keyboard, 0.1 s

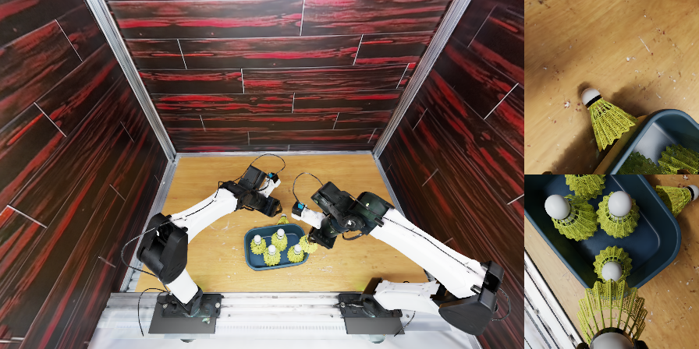R 150 656 281, -33 93 13, 51 6 86, 25. L 28 726 430, 56 80 23, 71 -32 -62, 65. Camera 884, -2 77 63, 100 2 0

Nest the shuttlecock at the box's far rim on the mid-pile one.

R> r1 w1 x6 L> d3 f5 s2 k4 q5 j4
